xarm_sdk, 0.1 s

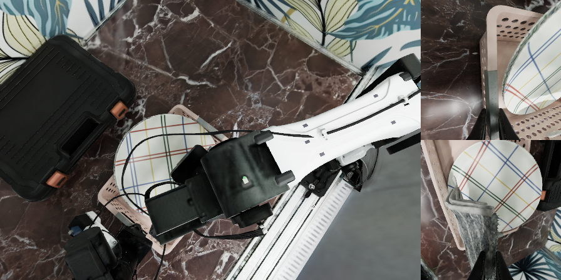R 222 -43 222, 40 -5 -92, 91 -5 40, 11. L 270 123 84, 32 -38 -87, -5 -92 39, 16. Camera 145 8 755, 17 -21 -96, -80 -60 -1
right.set_servo_cartesian([222.1, -43.0, 221.7, 156.4, 1.5, 86.0])
right.set_gripper_position(97)
left.set_servo_cartesian([269.7, 123.1, 84.3, 155.9, -18.2, 4.5])
left.set_gripper_position(146)

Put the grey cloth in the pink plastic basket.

right.set_servo_cartesian([231.4, -50.1, 178.8, 154.6, 1.0, 89.3])
right.set_gripper_position(0)
left.set_servo_cartesian([261.9, 127.0, 76.5, 157.1, -16.3, 4.7])
left.set_gripper_position(83)
